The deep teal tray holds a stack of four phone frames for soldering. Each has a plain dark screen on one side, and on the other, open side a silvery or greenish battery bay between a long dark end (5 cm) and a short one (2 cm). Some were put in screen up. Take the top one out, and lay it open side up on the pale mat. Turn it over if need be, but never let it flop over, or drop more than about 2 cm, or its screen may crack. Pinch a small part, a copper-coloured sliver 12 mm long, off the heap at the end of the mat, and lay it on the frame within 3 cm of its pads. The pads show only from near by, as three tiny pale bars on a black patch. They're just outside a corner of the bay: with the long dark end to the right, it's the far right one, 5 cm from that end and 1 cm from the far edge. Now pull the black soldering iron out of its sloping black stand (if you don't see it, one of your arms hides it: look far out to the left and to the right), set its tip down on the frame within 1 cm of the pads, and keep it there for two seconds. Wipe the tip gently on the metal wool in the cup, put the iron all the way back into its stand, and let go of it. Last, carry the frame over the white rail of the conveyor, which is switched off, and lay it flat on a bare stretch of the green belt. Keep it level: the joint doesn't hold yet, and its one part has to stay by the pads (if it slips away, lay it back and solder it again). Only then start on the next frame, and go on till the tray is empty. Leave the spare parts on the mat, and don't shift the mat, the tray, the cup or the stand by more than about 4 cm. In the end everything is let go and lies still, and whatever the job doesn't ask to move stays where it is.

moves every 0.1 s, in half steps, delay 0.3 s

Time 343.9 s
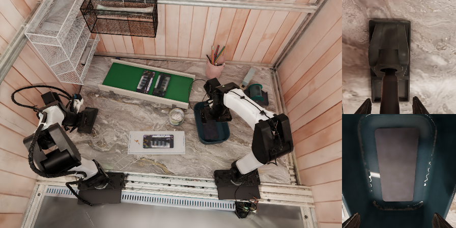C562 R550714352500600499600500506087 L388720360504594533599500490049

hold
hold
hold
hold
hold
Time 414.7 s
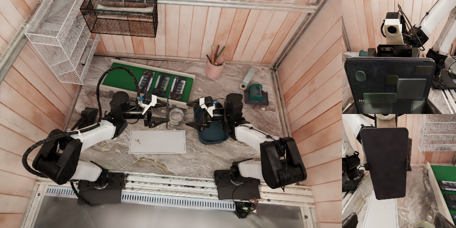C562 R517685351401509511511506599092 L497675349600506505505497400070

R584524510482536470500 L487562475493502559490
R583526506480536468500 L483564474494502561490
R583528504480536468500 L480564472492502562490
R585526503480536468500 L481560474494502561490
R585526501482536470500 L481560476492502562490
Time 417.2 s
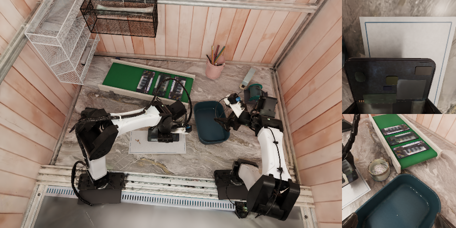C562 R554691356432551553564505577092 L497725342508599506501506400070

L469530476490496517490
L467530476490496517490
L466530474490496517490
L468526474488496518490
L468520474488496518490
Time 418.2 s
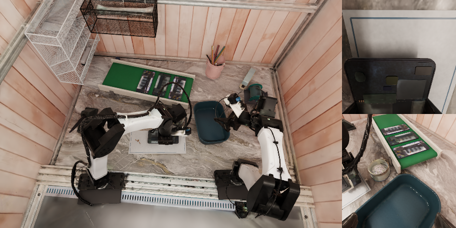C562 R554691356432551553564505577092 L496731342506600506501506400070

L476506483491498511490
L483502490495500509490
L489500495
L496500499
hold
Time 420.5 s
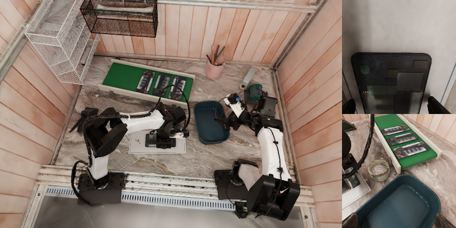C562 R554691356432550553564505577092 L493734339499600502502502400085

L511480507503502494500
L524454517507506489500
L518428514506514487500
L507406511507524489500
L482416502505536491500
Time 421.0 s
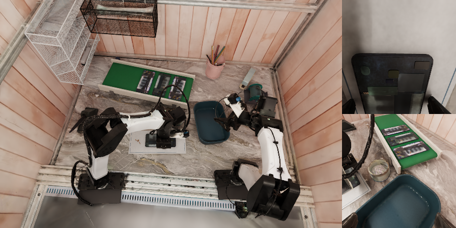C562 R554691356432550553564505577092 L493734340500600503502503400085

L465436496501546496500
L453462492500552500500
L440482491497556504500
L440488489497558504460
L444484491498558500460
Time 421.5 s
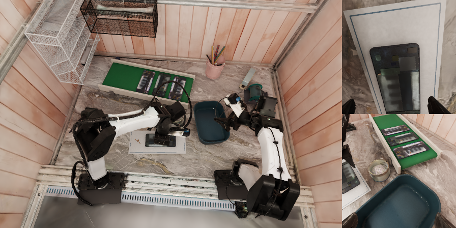C562 R554691356432550553564505577092 L493723340505600506485507401085

L448480490498558498460
L451480492498560498467
L453482492498560498477
L448484488498560498493
L448484486498560500500
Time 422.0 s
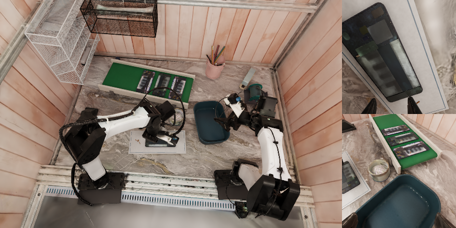C562 R554691356432550553564505577092 L483723338503600503455504411029

L448484488498560498500
L450486490498558498500
L451490492498556500500
L453496492498552500500
L457502491498546500500
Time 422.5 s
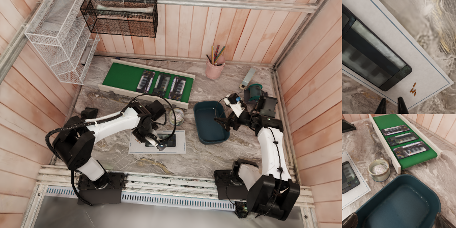C562 R554691356432550553564505577092 L473722336503600502428503431014

L465502492500536498500
L479506497500526498500
L492508499501516496500
L496510500501510496500
L494510501500506498500
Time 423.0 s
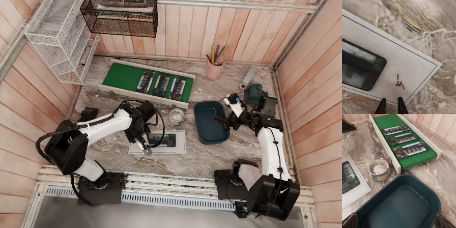C562 R554691356432550553564505577092 L464724333501600499412500452014

L496510500
L494512501
L494514499
L494510499
L496504500
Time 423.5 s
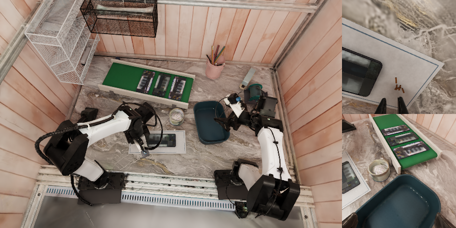C562 R554691356432550553564505577092 L464727333502600500410501457014

L496502499
L494502499
L494502497
L494500497
L498500496
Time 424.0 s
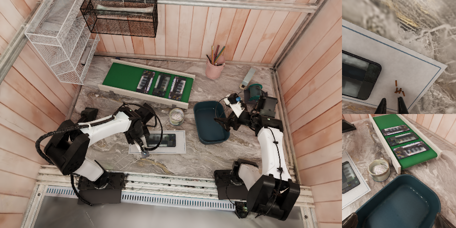C562 R554691356432550553564505577092 L463728333502600500410502457014

hold
hold
hold
L500500496
hold
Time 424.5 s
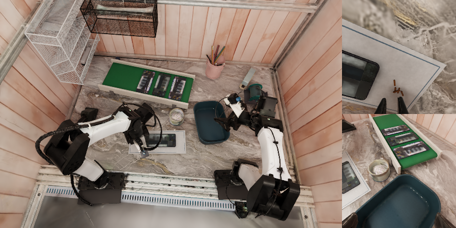C562 R554691356432550553564505577092 L463728333502600500409502458014

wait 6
L502512500
L504520501502500498500
L504522501
L509522505
L511520509505500495500
L511520509505500495500
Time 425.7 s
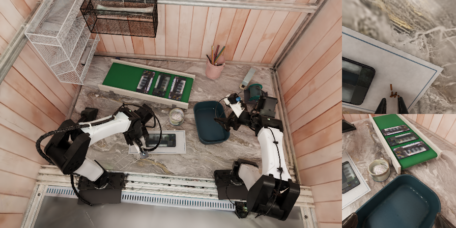C562 R554691356432550553564505577092 L462730332501600498409500458014

L509520507504500498500
L509518507
L509518507
L509512507
L509506507
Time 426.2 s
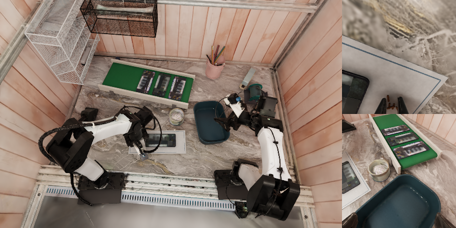C562 R554691356432550553564505577092 L462734331501600498409500458014

L509504507
L509504507
L509504507
L509504507
L509504507
L507502505
L505502505
L505502507
L505502507
L505502505
L505502505
L505502505
L505502505
L505502505
L505502505
L512482513504500498500
L517460520507502495500
L511432523505504495500
L503406522
L495428509500504500500
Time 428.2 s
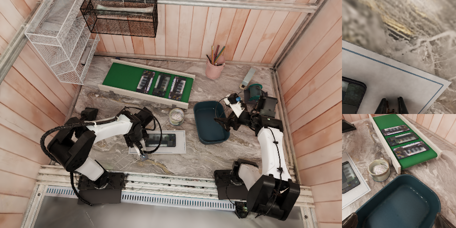C562 R554691356432550553564505577092 L462735332501600498409500458014

L487462496497502504500
L482494486493502507500
L484504488493502507500
L487510490495502505500
L487514490495502505500
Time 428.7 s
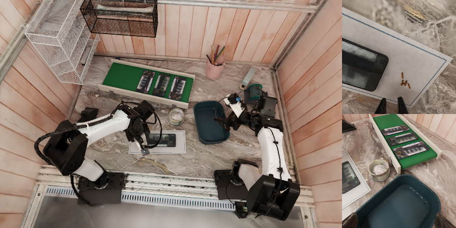C562 R554691356432550553564505577092 L464726336505600502409505459014

L489512491495502505500
L492504497
L494500499
L494496499
L494496499
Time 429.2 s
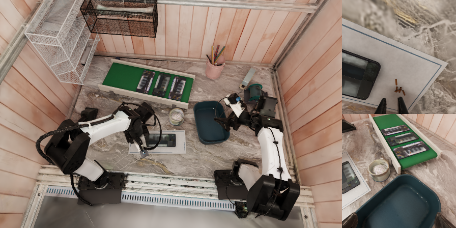C562 R554691356432550553564505577092 L463728334503600499409502459014

L494496499
L494496499
L494496499
L496496497
L498496496
L498496498
L500496500
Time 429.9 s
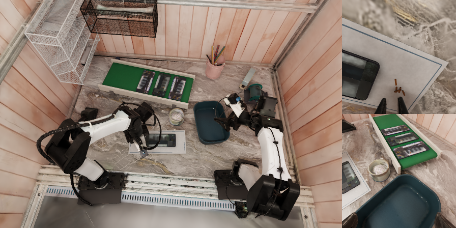C562 R554691356432550553564505577092 L463728334502600499408502460014

L502496502
L502496504
L503496506
L502498504
hold
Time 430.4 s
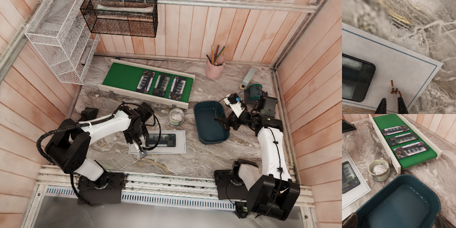C562 R554691356432550553564505577092 L462728333501600498408500460014

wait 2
L504512500502498498500
L508520497
L507524495
L505530491
L501530492
L503530492
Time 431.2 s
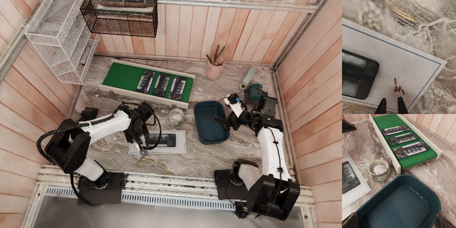C562 R554691356432550553564505577092 L463728334502600499408502460014

L501528492
L501528492
L499528490
L501522490
L501516492
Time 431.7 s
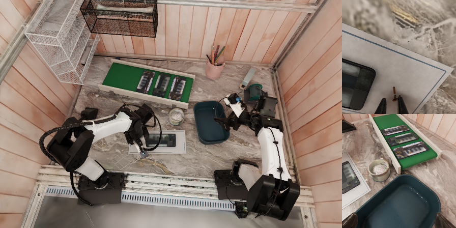C562 R554691356432550553564505577092 L462732334502600499408502460014

L503512494
L501512492
L501512492
L501512490
L501510492
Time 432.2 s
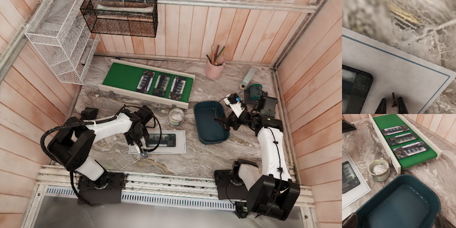C562 R554691356432550553564505577092 L462734334503600499408502460014

L501506496
L500504496
L500504496
L500504496
L500504496
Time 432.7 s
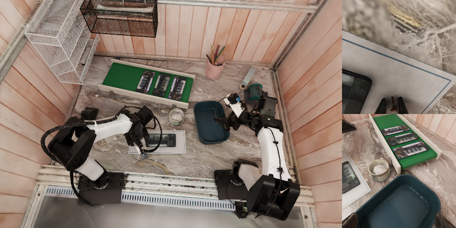C562 R554691356432550553564505577092 L462735333503600499409502459014

L500504496
L500504496
L500504496
L500504496
L500504496
L500504496498502502495
L500504496498502500495
L501504496498502500495
L502504498498502500495
L502504498498502500495
L504504498
L504504500
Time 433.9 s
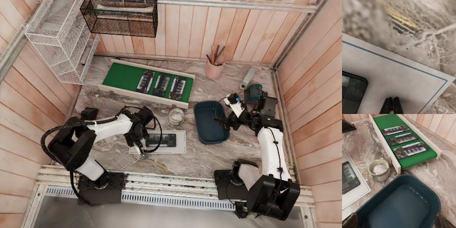C562 R554691356432550553564505577092 L462735333501600499409501459004

L506504499
L506504499500502498508
L516482512503500494500
L525462523509498491500
L539438525507498491500
L552418526507500493500
L565426522501500496500
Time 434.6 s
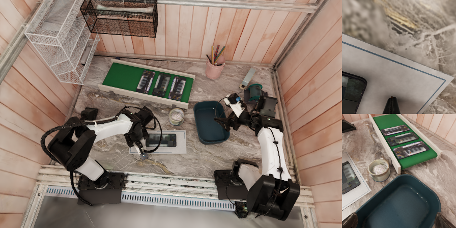C562 R554691356432550553564505577092 L462735333501600499409501459000

L570448515496500502500
L572470511493498507500
L572480513493496507500
L573476517495496505500
L569474520
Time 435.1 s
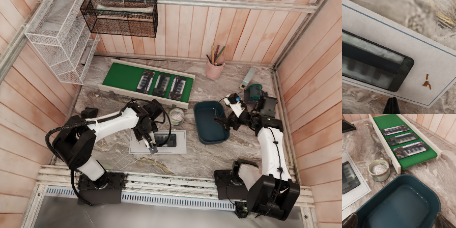C562 R554691356432550553564505577092 L476725338506600503408506460000

L554476515
L535496508
L521510505
L515516506
L517510510
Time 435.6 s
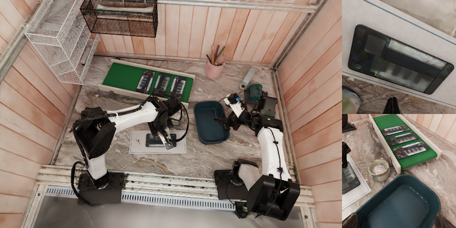C562 R554691356432550553564505577092 L491723342504600501408504460000

L518504512
L516502512503500496500
L511504511
L507508509
L503512506500500500500
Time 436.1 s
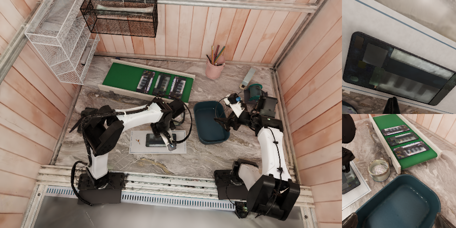C562 R554691356432550553564505577092 L492728341501600498409500459000

L500514502
L500510502
L500504502
L500498504
L500498504
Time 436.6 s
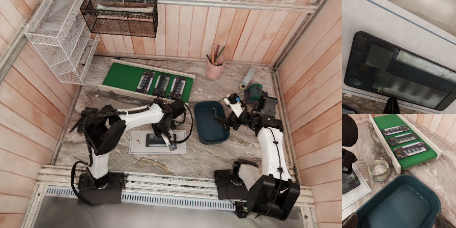C562 R554691356432550553564505577092 L493731341502600499409501459000

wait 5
L500496502
L500496502
L500496502
L500496502
L506502501500502500490
L510508501
L508516499
L506520497
L508512499
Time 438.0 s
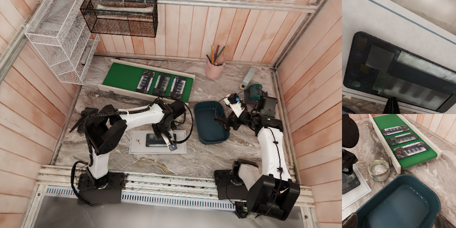C562 R554691356432550553564505577092 L493731342502600499409501459000

L508508499
L506506497502500498514
L506506497502500498510
L504506498500500498507
L502506498
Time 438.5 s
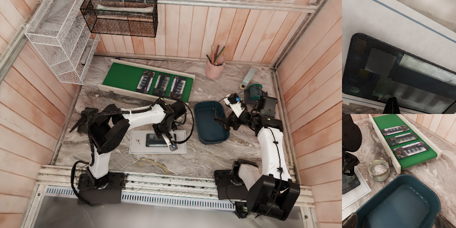C562 R554691356432550553564505577092 L494733342501600498409500459001

L498506496
L498504496
L496504497
L511474507503500496500
L522448517509500489500
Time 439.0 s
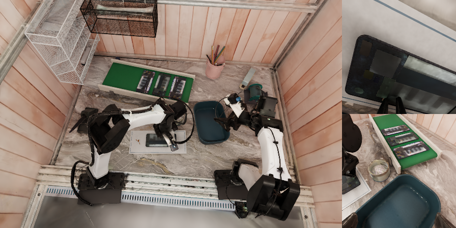C562 R554691356432550553564505577092 L495733342502600499409502459010

L522426517509500489500
L518406514509500491500
L509416509507500493500
L502436502505500495500
L498460500
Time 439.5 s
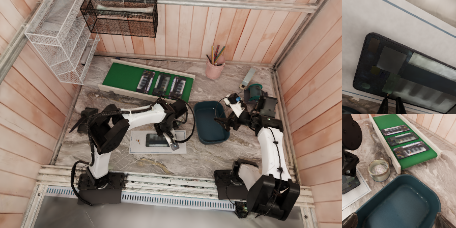C562 R554691356432550553564505577092 L496731343504600500409504459010

L498470500
L500470502
L502470504503500496500
L505470505505500495500
L505476505505500495500
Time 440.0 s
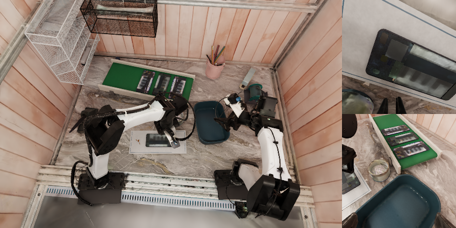C562 R554691356432550553564505577092 L497725343505600501409505459010

L502486504
hold
hold
L500504502
L500504502
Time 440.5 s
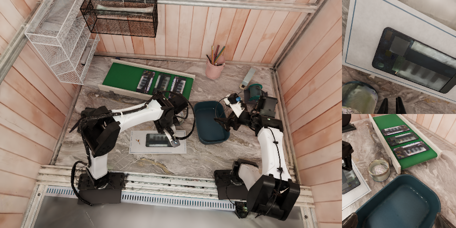C562 R554691356432550553564505577092 L497721344507600503409508460010

L500504502
L500504502
L500504502
L500504502
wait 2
L471502496
L442502487498500502500
L423502481
L413492483498502502500
L412492487498502500500
L416496486
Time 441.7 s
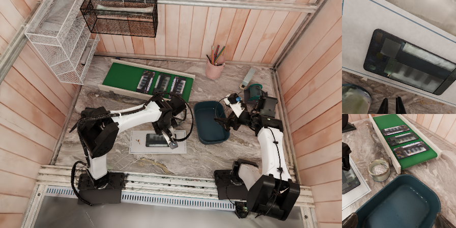C562 R554691356432550553564505577092 L493722341505600502409506459010

L413500483496504502500
L415500480
L419502482496504502500
L427508483
L440516485
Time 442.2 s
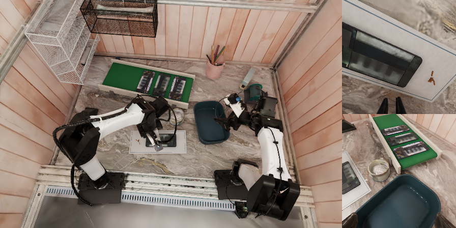C562 R554691356432550553564505577092 L477721338504600501410504458010

L448522484496504502500
L460520489
L473518493
L483520496
L487522496
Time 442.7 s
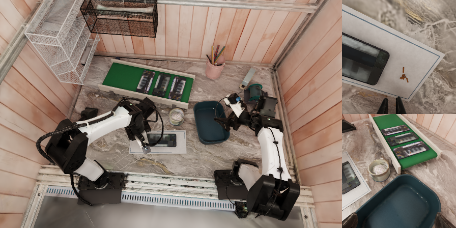C562 R554691356432550553564505577092 L465722336503600499410502457010

L490522497
L490524497498502500500
L490524497
L487522496
L487520494
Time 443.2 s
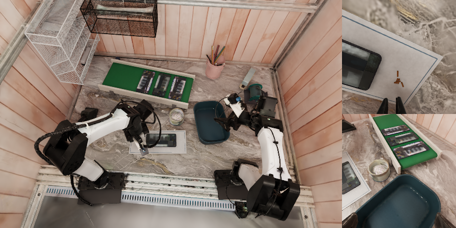C562 R554691356432550553564505577092 L463725335503600500409503458010

L487516494
L487514494
L487514494495502505500
L487514492495502505500
L489512493494502503500
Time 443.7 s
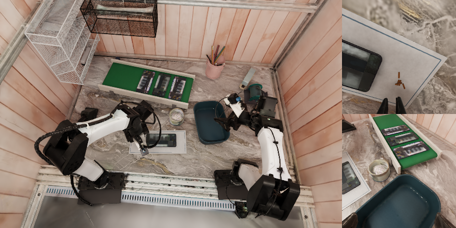C562 R554691356432550553564505577092 L463726335504600501410504458010

L491508495
L496504499
hold
hold
hold
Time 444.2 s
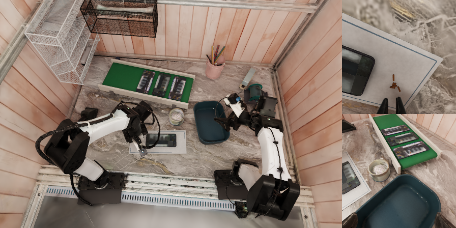C562 R554691356432550553564505577092 L461728335502600499409501458010

hold
L507510493502498500500
L513520488
L513520488502498498500
L513518492
L512514499
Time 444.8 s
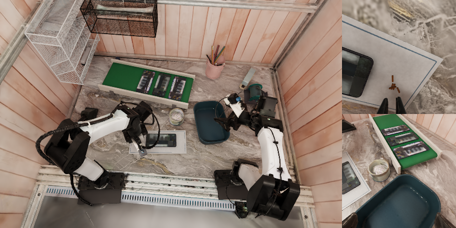C562 R554691356432550553564505577092 L461729334502600499409501458010

L512516497
L512512497
L510512497
L508512497500498500500
L505514495
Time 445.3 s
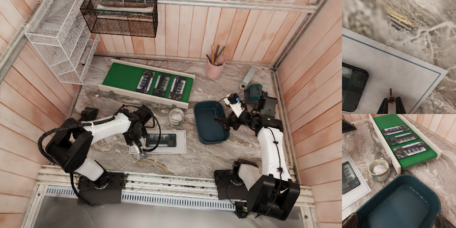C562 R554691356432550553564505577092 L461733333502600499409501458010

L505512495
L506506497
L506502497
L506502497
L506502497
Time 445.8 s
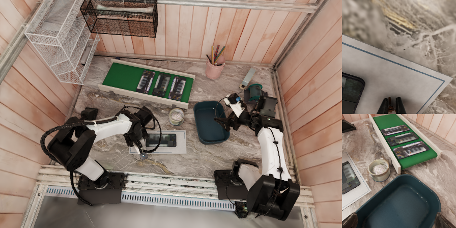C562 R554691356432550553564505577092 L461735332502600498409501458010

L506502497
L506502497
L506502497
L504502498
L504502498
L504502498
L504502498
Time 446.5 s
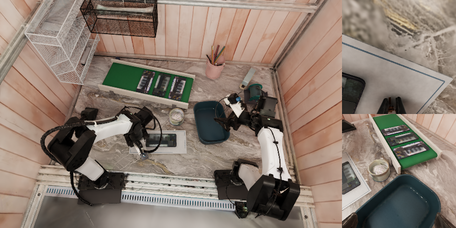C562 R554691356432550553564505577092 L462735332501600499409501458010

L501502496
L501502496
L500502496
L500502496
L500502496
L500502496498500500495
L500502496498500500495
L498500496498500500495
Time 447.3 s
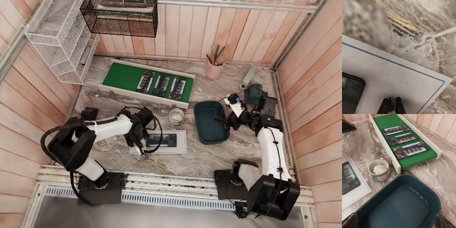C562 R554691356432550553564505577092 L462735332501600499410501457010

L496500497
L496500497
L496500497
L496500497
L505480507502498498508
L517458520507498493500
L533434522507498493500
L549414522505498495500
L569422522
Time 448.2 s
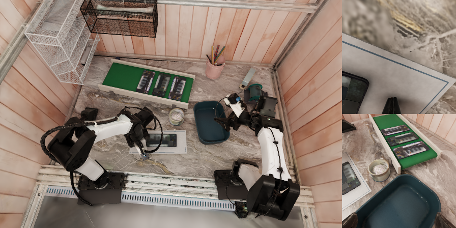C562 R554691356432550553564505577092 L463735333502600500410502457002

L575442517498498500500
L574468513493498507500
L549482508493496507500
L552480510497496504500
L558474513
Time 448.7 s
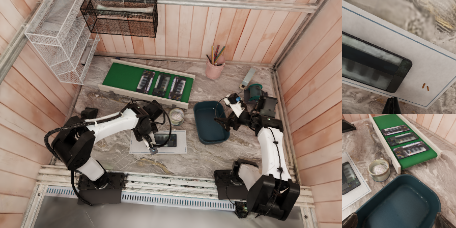C562 R554691356432550553564505577092 L476725337506600503409507459002

L573472521
L565476520
L544494513498498502500
L527506509
L523514507
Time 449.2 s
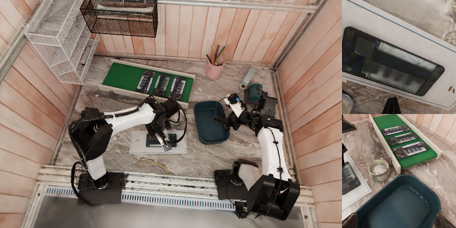C562 R554691356432550553564505577092 L489723340504600501409504459002

L521508507
L519504510
L518500512
L514502512503498496500
L509506509
